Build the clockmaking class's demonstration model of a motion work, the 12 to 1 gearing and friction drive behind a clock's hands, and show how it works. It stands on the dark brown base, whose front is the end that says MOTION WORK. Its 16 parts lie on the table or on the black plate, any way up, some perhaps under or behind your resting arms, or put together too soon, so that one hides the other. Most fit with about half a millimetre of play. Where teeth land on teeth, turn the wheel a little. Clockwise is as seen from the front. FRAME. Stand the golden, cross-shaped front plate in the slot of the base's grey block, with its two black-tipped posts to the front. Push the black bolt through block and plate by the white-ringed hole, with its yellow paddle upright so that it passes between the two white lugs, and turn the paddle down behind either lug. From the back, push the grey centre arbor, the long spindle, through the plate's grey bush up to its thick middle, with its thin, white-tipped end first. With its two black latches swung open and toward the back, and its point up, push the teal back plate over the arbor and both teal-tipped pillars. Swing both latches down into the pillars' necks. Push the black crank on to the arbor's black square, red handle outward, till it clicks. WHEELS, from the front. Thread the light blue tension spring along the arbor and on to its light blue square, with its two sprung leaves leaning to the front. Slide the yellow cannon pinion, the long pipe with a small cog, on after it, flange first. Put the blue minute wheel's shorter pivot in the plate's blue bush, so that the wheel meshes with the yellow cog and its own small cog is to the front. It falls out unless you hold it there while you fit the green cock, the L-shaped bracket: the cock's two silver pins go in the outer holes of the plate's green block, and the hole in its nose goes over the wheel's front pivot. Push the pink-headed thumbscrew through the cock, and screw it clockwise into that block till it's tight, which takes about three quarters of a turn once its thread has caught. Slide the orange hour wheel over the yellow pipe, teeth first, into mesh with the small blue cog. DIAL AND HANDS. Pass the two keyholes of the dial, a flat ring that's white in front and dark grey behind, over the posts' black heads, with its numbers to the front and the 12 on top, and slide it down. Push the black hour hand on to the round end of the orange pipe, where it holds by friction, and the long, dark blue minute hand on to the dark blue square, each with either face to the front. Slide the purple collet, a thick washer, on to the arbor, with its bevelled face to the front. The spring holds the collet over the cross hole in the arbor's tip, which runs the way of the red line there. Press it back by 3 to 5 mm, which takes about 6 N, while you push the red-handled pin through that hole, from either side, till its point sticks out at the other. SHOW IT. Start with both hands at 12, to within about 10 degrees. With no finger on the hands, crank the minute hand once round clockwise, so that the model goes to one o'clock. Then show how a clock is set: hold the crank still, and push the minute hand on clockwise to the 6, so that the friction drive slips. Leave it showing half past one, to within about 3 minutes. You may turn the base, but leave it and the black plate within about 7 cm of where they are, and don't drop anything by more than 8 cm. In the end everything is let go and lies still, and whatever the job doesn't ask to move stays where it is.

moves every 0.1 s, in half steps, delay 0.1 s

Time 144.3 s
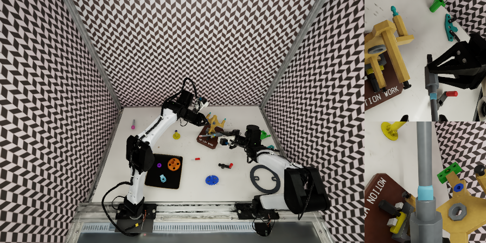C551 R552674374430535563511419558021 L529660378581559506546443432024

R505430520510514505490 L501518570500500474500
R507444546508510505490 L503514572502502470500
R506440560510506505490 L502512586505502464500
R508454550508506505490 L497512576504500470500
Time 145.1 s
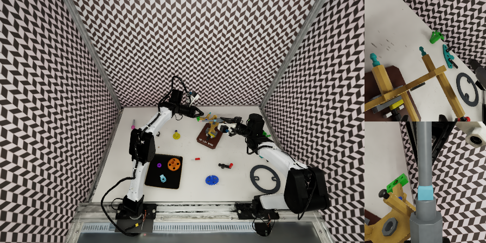C551 R551656388431524568517413547021 L525665399593535509531436430024

R508454558520492503490 L475528566508506471500
R509456564522490500490 L468526558512510471500
R512452579524488500490 L458530563514512469500
R512460561522492500490 L464530553512510475500
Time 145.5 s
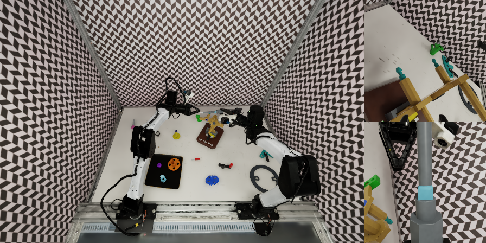C551 R552650399428517567516410540021 L520669409597522508521435427024

R512468559522488498490 L478524534507506483500
R515474565524486496490 L495510510505506490500
R518474583526484496490 L504502502503506492500
R519484565522488496490 L504506502502504494500
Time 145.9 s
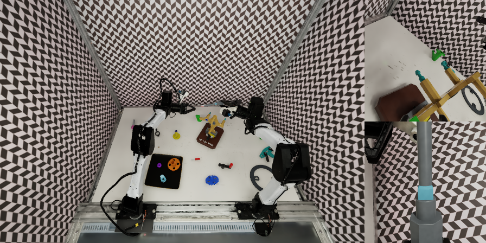C551 R554646410424510564514406532021 L516671414598516507516437424024

R520500559520486495490 L504512502
R520508561522482494490 L502516502
R525512576524480494490 L502520502
R526518560518484495490 L502524502
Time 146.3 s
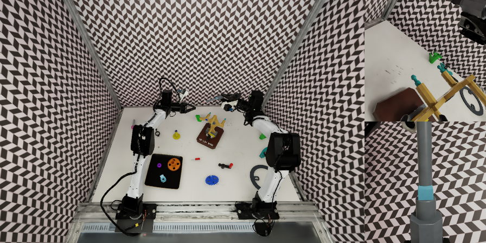C551 R556646422419505558510403523021 L517669414599514507514438423024

R528536550516484493490 L502524500
R525542544518480493490 L500520500
R528550554520478493490 L500512498
R527552544514482493490
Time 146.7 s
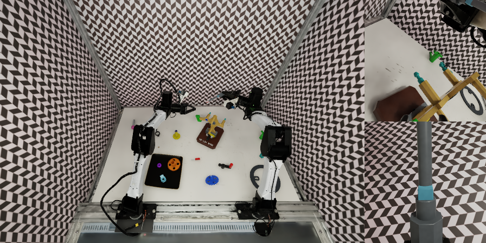C551 R559651431414503551506401515021 L517672414599514506514436424024

R530566534512482493490
R530568526512480493490
R532576530514478493490
R530568524510484495490
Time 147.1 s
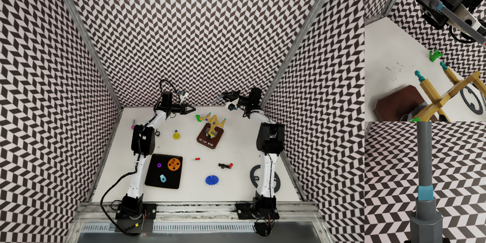C551 R562660437409502542502400508021 L517672414599514506514436424024

R531580514508484495490
R528578504508484495490
R528570502512482495490
R528568502510486497490
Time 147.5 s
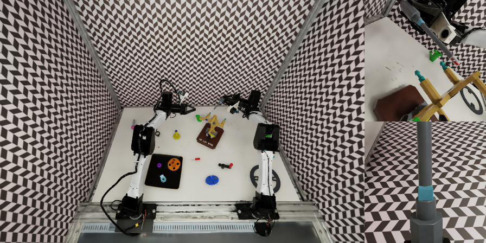C551 R565670439406502533499400504021 L517672414599514506514436425024

R526558500506490498490
R515544491504494498490
R507530485
R503522482502498500490
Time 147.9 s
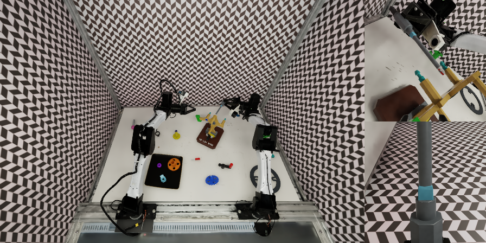C551 R567677438404502528498400499021 L517672414599514506514436425024

R503522482
R503506482
R503498484500500500490
R503490484
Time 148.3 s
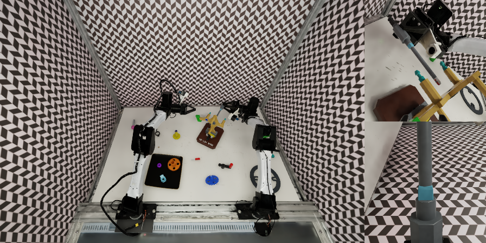C551 R567684435404502527498400500021 L517672414599514506514436425024

R503478488
R505472490
R506470496
R508470497
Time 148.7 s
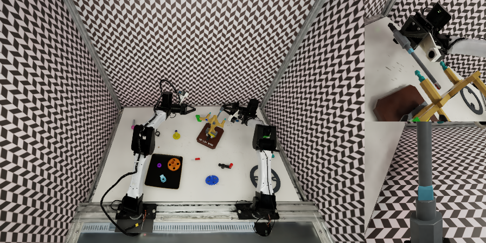C551 R567684434404502526498400500021 L517672414599514506514436425024

R508472497
R508474497
R506476498
R504484500
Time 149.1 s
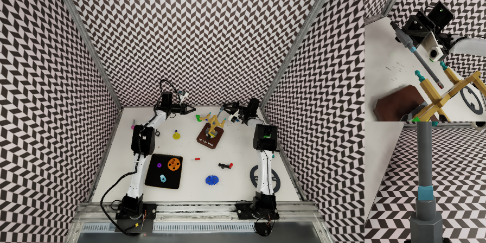C551 R566681433404502526498400499021 L517672414599514506514436425024

hold
R502508502
R500512502
R502510502
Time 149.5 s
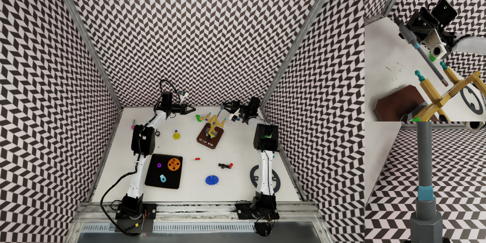C551 R566679433404502526498400498022 L517672414599514506514436424024

R500510502
R500508502
R502508502
R500508502
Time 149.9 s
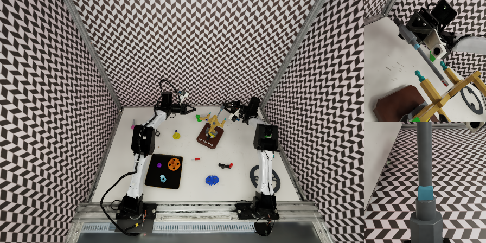C551 R566680433404502526498400499022 L517672414599514506514436424024

R500508502
R500508502
R498506500
R494504498498502498490
R494504498
R496498500
R498484500
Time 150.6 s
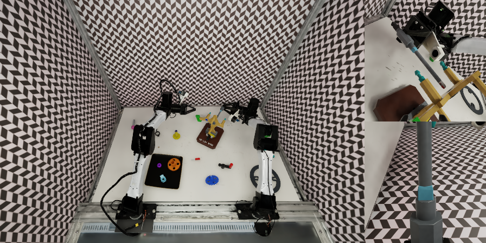C551 R566683433404503527498400503022 L517672414599514506514436424024

R498478500508502499490
R496476500508500499490
R496476498508500499490
R498476498506500500490
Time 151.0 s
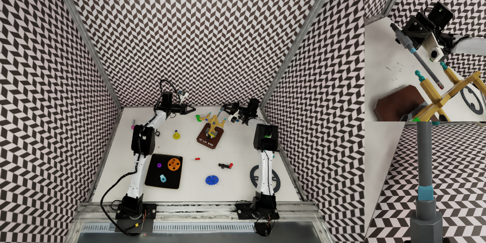C551 R567684433404503528498400503022 L517672414599514506514436424024

R500476498
R500482498
R500492500
hold
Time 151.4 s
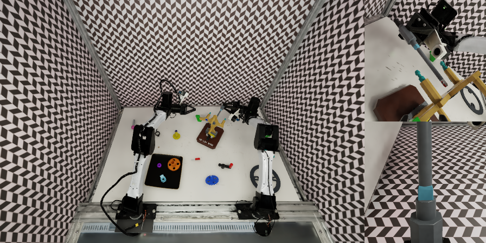C551 R567679433404502528497400499022 L517672414599514506514436425024

R500510500
R500510500
R500510500
R500508500
R500508500
R500506500
R500506502
R500506502
R500506502
R500506498
R498508496
R498508496
